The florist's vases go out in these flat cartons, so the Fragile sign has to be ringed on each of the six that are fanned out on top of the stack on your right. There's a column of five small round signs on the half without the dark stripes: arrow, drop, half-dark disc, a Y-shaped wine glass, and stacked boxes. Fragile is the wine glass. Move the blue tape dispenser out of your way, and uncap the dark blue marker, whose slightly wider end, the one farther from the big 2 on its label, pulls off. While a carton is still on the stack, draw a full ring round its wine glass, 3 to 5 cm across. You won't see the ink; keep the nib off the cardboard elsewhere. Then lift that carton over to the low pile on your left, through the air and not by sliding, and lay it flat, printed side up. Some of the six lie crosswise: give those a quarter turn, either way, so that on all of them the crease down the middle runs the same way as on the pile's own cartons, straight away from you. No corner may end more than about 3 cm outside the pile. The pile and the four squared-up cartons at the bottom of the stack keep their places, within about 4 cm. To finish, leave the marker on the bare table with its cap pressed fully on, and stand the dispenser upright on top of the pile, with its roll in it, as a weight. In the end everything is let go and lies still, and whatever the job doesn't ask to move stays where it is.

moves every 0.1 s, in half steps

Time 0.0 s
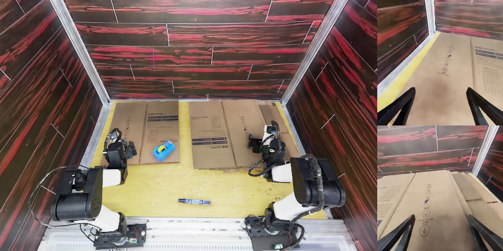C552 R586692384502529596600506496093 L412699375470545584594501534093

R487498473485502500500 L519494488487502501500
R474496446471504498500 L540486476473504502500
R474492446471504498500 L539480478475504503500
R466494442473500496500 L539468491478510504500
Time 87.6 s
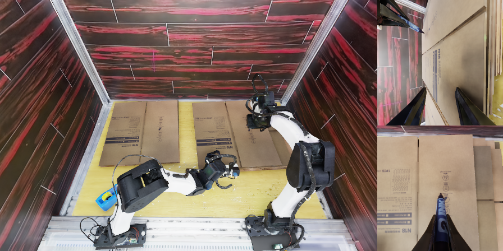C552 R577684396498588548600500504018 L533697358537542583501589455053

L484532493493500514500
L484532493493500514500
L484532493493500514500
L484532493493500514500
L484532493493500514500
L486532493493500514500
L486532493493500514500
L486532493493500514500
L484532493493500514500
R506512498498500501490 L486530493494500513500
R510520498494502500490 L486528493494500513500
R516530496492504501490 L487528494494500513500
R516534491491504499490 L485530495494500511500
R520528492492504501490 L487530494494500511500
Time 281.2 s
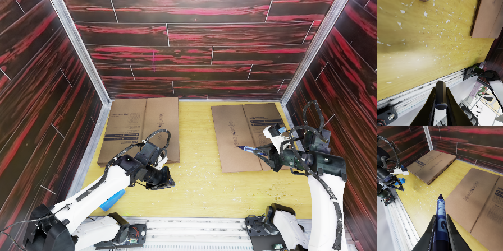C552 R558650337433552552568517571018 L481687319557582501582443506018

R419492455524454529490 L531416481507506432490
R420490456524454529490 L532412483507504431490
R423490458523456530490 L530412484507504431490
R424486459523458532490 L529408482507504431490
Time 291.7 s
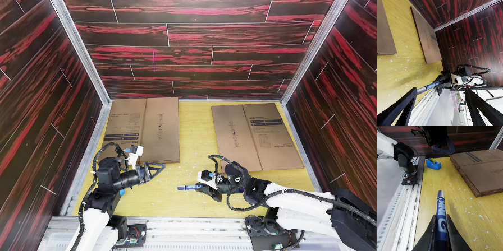C552 R504690316412546511514504599018 L472666329587522544535410475088

R426494514517502510490 L461532533511486528500
R437492510519498520490 L456534524508488531500
R450496505519496531490 L452536519508490536500
R461496498517492532490 L458528513504492533500
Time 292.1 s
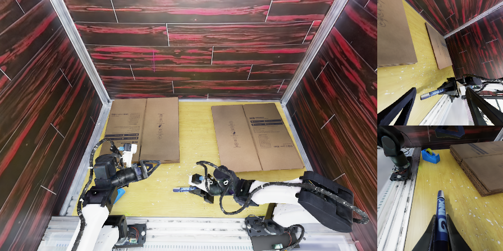C552 R499700318415550513515501599018 L464670335578532554551418473090

R475508491513492527505 L449532512503492535500
R477502492510492526500 L439536514503492540500
R475486493510492526500 L451530511502494532500
R485490489509492522509 L449534507501496534500
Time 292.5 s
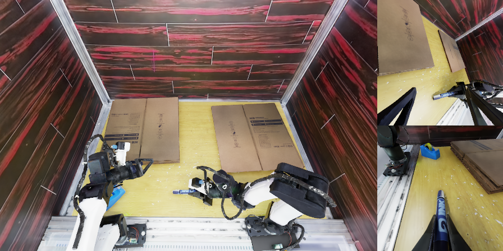C552 R498706318413547513515499599018 L454675339567543560567430475090

R498506484506492515500 L445538507500494539500
R498504484503492514500 L456524503499496530500
R500512483502492510500 L450528494498500533500
R499508486503492514500 L444536484493504537500
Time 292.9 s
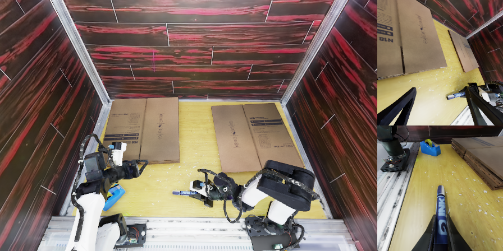C552 R499711317413547513514499599018 L445680341556552564579443477090

R500516483503492512500 L431542474489506543500
R503524481500494506500 L429544462484512545500
R497504486502494510500 L454534460485514534500
R499498486501494508514 L456534455483516533500
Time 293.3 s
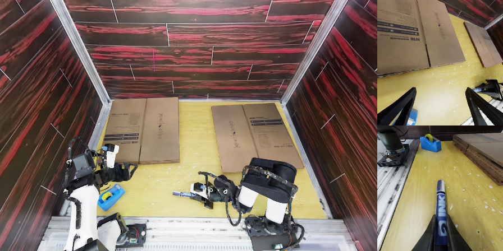C552 R499715317413547513514499599021 L433685339543565563590461478090

R504504483499494503512 L454534449481518533500
R504504483496494501507 L461528457483514526500
R516524476492494490515 L463526446480522525500
R527546470486494482515 L466526432477528524500
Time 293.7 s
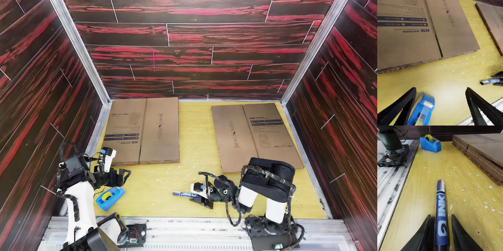C552 R499715317412547513514499599040 L423689335534575557594477475090

R529548469486494480508 L476518439478524515500
R548528457480492467500 L476512439478520509500
R569508447473490455500 L474504439478516504500
R571508446473490455500 L478500446480510499500
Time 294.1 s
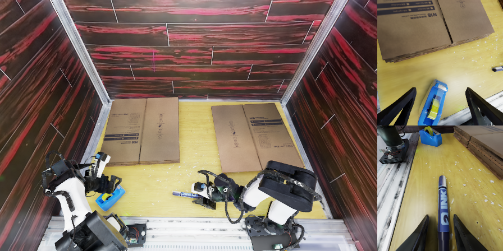C552 R503713315417555510514503599043 L414691328528582549595485472090

R554488461484492472500 L490502442480516499500
R534478478491492484500 L500506435478524500500
R517442493502494499500 L499506427476528499500
R498430501508492510500 L505504436480524497500
